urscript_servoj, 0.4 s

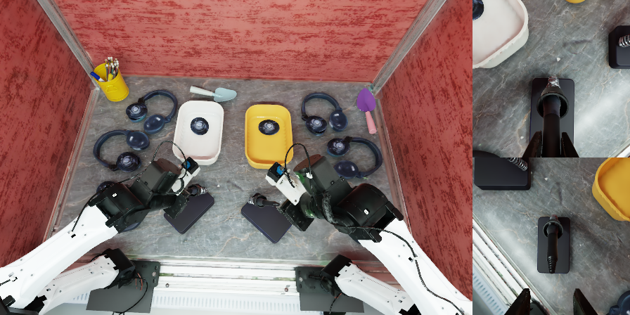R joints 40 62 73 -76 -6 -9, 162 -144 240, 25 35 -90, 77 -63 -3, 34. L joints -41 63 52 -49 -1 -1, 207 129 159, 39 -31 -86, -64 -77 -1, 16. Camera -26 -18 901, 43 0 -90, 3 -100 1
servoj([0.6982, 1.0820, 1.2805, -1.3298, -0.1127, -0.1529]) # right
rq_move(159) # right
servoj([-0.7099, 1.0912, 0.9119, -0.8609, -0.0204, -0.0209]) # left
rq_move(211) # left

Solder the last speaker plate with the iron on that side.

servoj([0.7440, 1.0431, 1.2429, -1.2891, -0.0691, -0.0979]) # right
rq_move(160) # right
servoj([-0.7111, 1.0914, 0.9119, -0.8609, -0.0204, -0.0210]) # left
rq_move(255) # left
